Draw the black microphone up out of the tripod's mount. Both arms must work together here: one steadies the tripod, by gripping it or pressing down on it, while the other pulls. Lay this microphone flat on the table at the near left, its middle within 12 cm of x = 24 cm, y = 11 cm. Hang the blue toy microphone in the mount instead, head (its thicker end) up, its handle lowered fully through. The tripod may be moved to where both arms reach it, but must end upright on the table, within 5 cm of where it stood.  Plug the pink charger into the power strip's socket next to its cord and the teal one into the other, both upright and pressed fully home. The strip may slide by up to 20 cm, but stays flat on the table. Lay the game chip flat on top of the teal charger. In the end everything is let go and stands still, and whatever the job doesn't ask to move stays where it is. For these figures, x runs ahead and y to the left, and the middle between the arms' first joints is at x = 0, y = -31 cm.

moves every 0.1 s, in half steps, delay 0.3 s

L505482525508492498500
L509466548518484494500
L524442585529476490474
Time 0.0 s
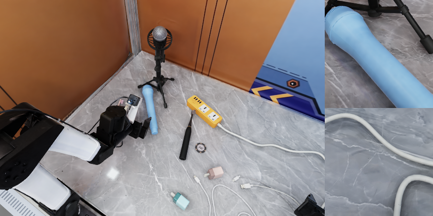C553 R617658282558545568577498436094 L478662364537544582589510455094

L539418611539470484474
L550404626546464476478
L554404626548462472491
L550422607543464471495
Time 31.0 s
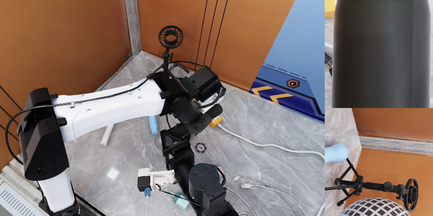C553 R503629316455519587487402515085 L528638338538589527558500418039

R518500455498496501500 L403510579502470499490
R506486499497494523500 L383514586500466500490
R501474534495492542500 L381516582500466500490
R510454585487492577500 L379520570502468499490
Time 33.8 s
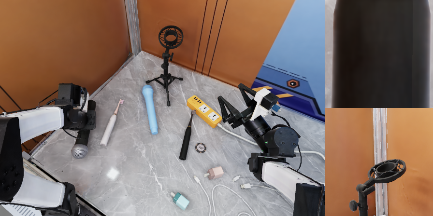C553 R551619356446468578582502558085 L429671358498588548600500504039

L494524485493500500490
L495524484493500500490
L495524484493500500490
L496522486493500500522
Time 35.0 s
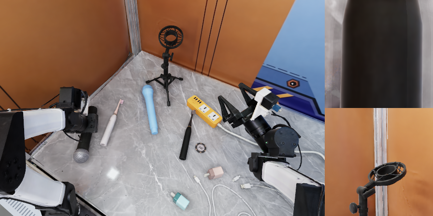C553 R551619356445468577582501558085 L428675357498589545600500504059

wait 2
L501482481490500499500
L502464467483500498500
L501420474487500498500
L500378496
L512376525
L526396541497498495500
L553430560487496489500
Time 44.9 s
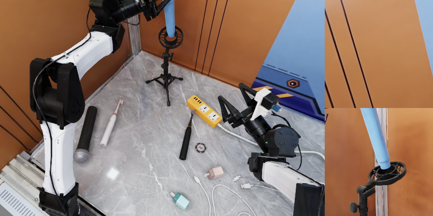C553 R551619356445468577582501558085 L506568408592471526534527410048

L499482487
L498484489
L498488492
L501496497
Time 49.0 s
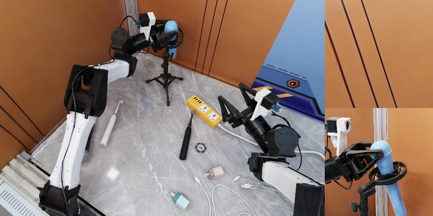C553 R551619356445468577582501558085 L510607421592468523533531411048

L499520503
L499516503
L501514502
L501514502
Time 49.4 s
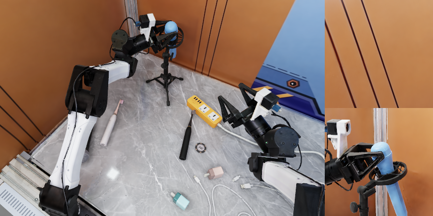C553 R551619356445468577582501558085 L510608422592467523534533412048

L501512502
L501510502
L501508502
L501508502
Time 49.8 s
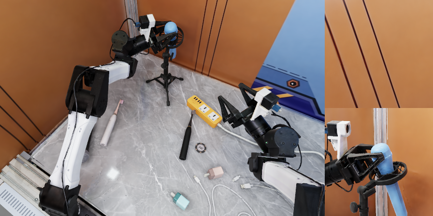C553 R551619356445468577582501558085 L509608422591467524534532412048

L501508502
L501508502
L501508502
L500508500
L501508502
L501508502
L500508500
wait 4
L501498497500500500519
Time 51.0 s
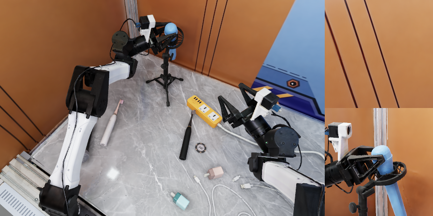C553 R551619356445468577582501558085 L510610422592468524534531411048

L501498497500500500519
L501498497500500500518
L497486502
L497480502504496495500
L497480502504496495500
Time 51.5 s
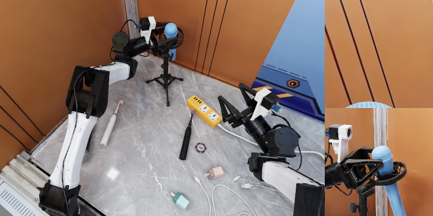C553 R551619356445468577582501558085 L510612422593470522531530410065

R486532515476504498500 L472482488505498497500
R472566532452508498500 L448484474504500500500
R448590534433510492500 L414492464499500503500
R426598531426510485500 L394486457494502506500
R414602511424508477491 L399472457494502506500
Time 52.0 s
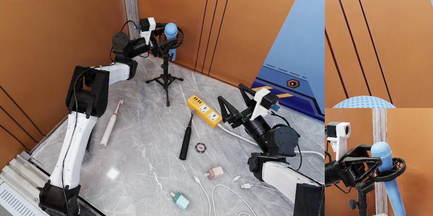C553 R551621357446472579582504557085 L509613421593470523532530410066

R415606493425508470491 L410458460497500502500
R426604469427504461485 L458452451494500501500
R433598451431502457490 L497456444488498503500
R440586424433496451492 L540472417482496506500
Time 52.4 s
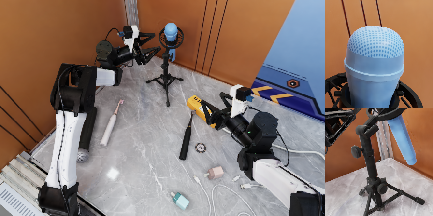C553 R538635360447505585584518551080 L493620418593476528533519408066

R443578406435490447500 L569484395480494509500
R453566382436484445500 L574508376484494516500
R462558367436480442500 L567526371489494520500
R476546347438476441500 L540550378495494524500
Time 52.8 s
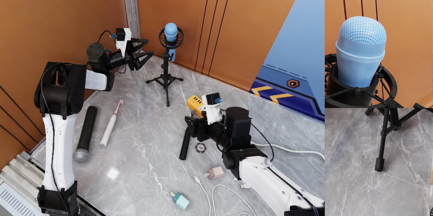C553 R526650351452545575587519545066 L490622409593483533534506406066

R488536336437472439500 L526564381496494525500
R503518325440466440500 L514572384501494525500
R513504322442462439500 L507572385502496524500
R524488322445460441500 L505558398508500521500
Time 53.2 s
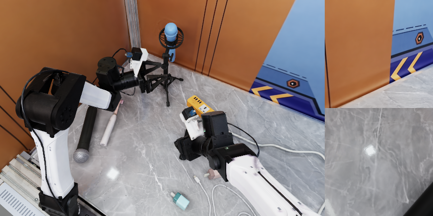C553 R518659331461577551586510550066 L501631385594498533533495406066

R530476328447460445500 L502546416511502519500
R528470352457462453500 L500526440514502513500
R527468376464466461500 L501512453514504508500
R518474411475474473500 L504490475516504504500
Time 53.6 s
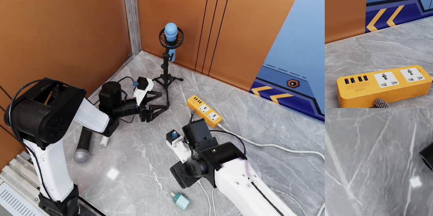C553 R517659306480596521577502563066 L502648366594514533534491406066

R509478439483480482500 L504474491519502501500
R505482465492486491500 L506466499520502498500
R502484480495490496500 L506466499517502497500
R500484488498494497500 L505468497515502498500
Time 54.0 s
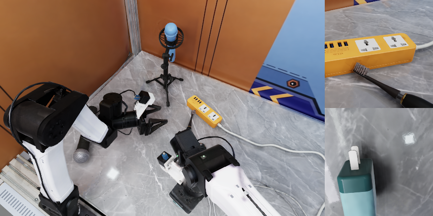C553 R519656290495600504567500574066 L501655358593521531534491406066

R501488490 L505468497514502496500
R499488491 L505474497512502497500
R498488492 L502486499508502498500
R498490492 L502494499
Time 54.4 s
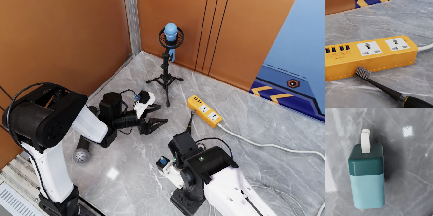C553 R520655287498600502564500577066 L501654358593520532534494406066

R498492497 L500496500
R501496497
hold
hold
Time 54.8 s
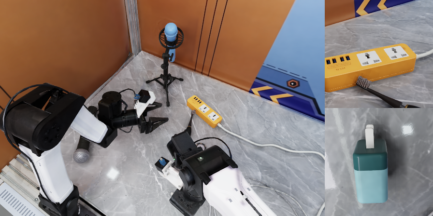C553 R520654286499600501563500578066 L502651358593518532533498406066

hold
hold
hold
R486522512504498502500
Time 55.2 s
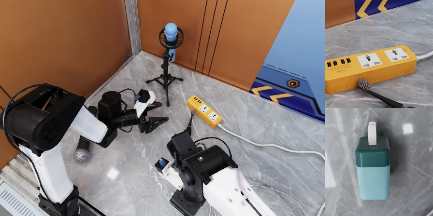C553 R520654286499600501563500578066 L502651358593517532533498406066

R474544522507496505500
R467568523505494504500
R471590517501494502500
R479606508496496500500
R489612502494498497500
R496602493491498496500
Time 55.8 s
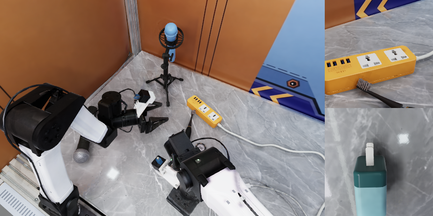C553 R517656289496600506561498579066 L502651358593517532533498405066

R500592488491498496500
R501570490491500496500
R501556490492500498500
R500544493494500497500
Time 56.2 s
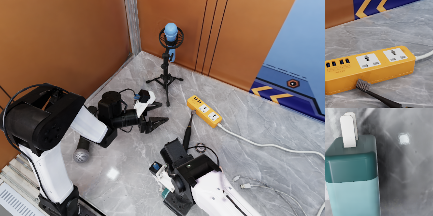C553 R515667289497600505560498580066 L502651358593517532532498405066

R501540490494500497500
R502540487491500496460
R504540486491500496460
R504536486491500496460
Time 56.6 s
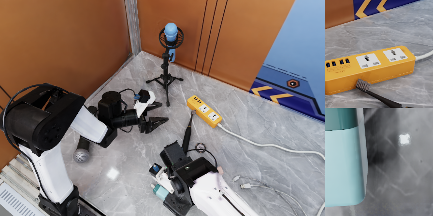C553 R515670290496600505560498580066 L502651358593517532532498405066

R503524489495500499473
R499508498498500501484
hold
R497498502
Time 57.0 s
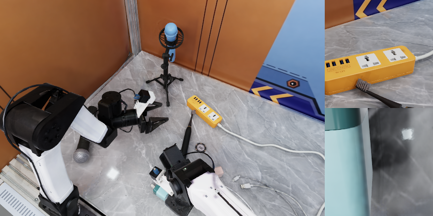C553 R516675288499600501560500580000 L502651358593517532532498405066

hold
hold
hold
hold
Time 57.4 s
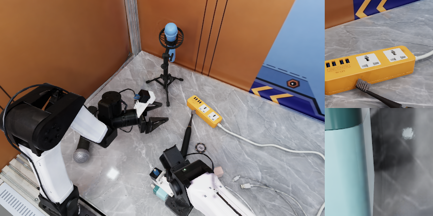C553 R516675288498600501560500580000 L502651358593517532532498405066

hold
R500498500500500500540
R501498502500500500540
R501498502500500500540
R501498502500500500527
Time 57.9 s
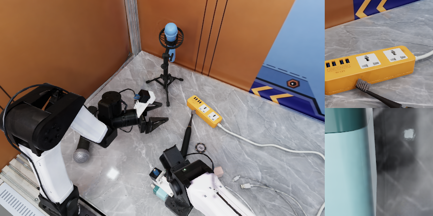C553 R516675288498600501560501580007 L502651358593517532532498405066

R501498502500500500519
R501498502500500500507
hold
hold
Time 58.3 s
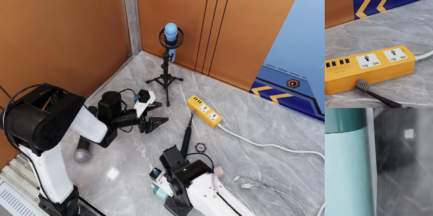C553 R516675288498600501560501580062 L502651358593517532532498405066

hold
R505478493496500498500
R511458482493500495500
R511434482494500497500
R512418484
R507408492
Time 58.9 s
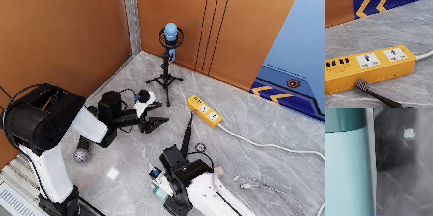C553 R516673287498600499560501580065 L502651358593517532532498405066

R502402496503500501500
R493422500
R487444498503498501500
R471458505
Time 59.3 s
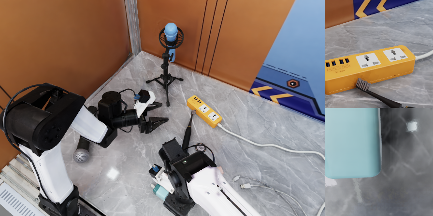C553 R516665287500600497560502580065 L502651358593517532532498405066

R451466512500496500500
R441476518502496499500
R448494514499498498500
R474504499
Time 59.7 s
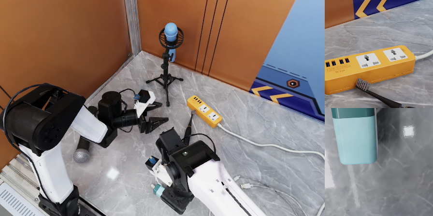C553 R513656290498600500559501581065 L502651358593517532532498405066

R493506495495504496500
R502504492496504498500
R501502495
R501502497
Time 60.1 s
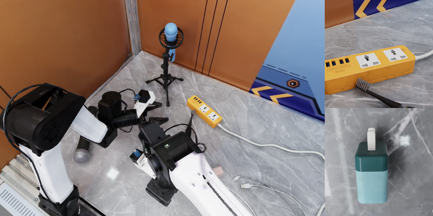C553 R504654294497600502556500583065 L502651358593517532532498405066

R501502497
hold
hold
hold
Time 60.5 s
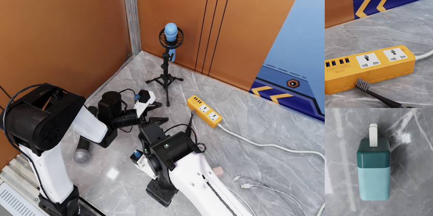C553 R504654293497600501557501582065 L502651358593517532532498405066

R486524508503498501500
R473546518505496501500
R466568522505496501500
R468582521504494502500
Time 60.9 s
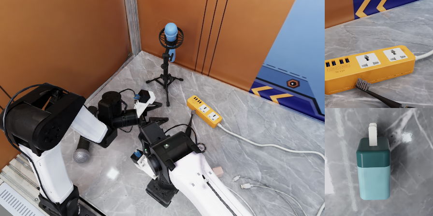C553 R504654293497600501558501582065 L502651358593517532532498405066

R480582514
R488574511
R496564505503498501500
R498558501500498500500
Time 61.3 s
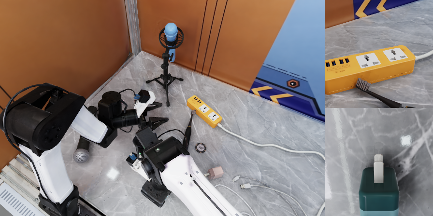C553 R500663295497600501556501583065 L502651358593517532532498405066

R498540501
R498526501
R498512501
R498508501
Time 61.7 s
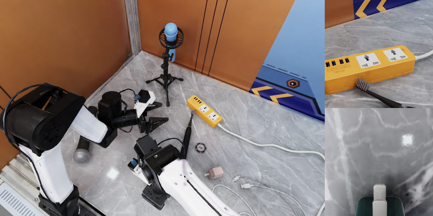C553 R500673294498600500556501583065 L502651358593517532532498405066

R499508498500498500460
R499508498500498500460
R501508497500498500460
R501506497500498500473
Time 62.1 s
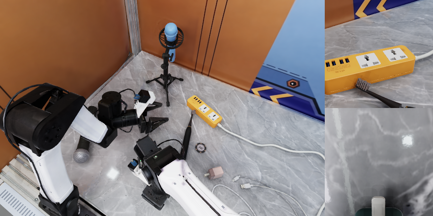C553 R500674295498600501556501583056 L502651358593517532532498405066

R501506497500500500474
R501506497500500500474
R501506497
R501506497
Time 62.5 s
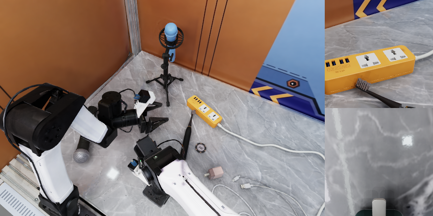C553 R500674295498600501556501583026 L502651358593517532532498405066

R501506497
R501506497
R501506497
R501506497
R501506497
R501506497
R501506497
R501496495499490498490
R503486494498480497490
R501486495499454498490
R500486496499430498490
R501488497500406500490
R499488498498392501490
R498488501498392501490
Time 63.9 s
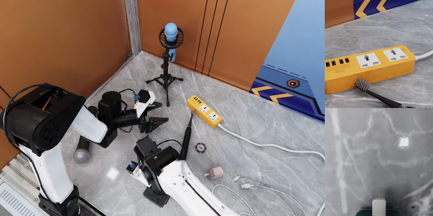C553 R500674295498600500546501589026 L502651358593517532532498405066

R498488504501400502490
R499490505501420502490
R499494505501438502490
R499502503499460503490
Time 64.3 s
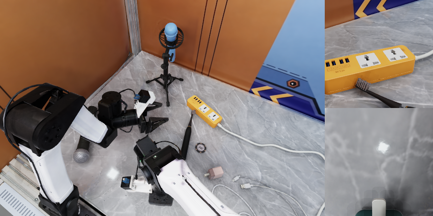C553 R500674294498600499501501600026 L502651358593517532532498405066

R501510502498478501490
R501508502498488501490
R501508502498494501490
R503508501
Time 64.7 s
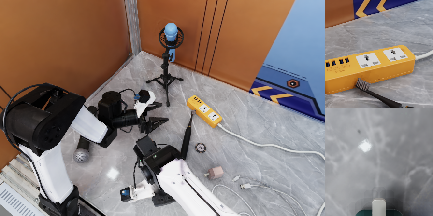C553 R500674295498600499472500596026 L502651358593517532532498405066

R503508501
R503508501497498499539
R503508501497498499539
R502508499497498499532
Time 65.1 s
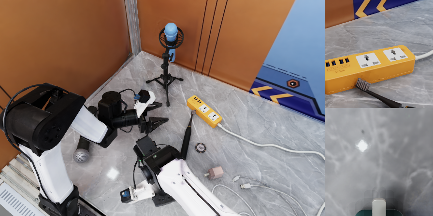C553 R500674295498600499470500595026 L502651358593517532532498405066

hold
R498492501
R500492500
R498490501
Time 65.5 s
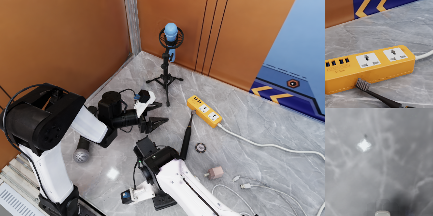C553 R500676294499600498469502595064 L502651358593517532532498405066

R505468493497500499500
R512446484494500497500
R510418485494500497500
R507398489
R504392495500504500500
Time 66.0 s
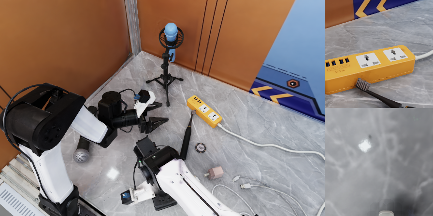C553 R500675294499600497468503595064 L502651358593517532532498405066

R502396496501508502500
R502422496500530504500
R502446499499552505500
R505466497494588506500
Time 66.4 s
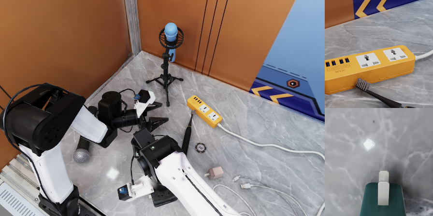C553 R499664294499600496468504595064 L502651358593517532532498405066

R504470500494614506500
R504470502492634507500
R504472502490646506500
R504472502488652507500
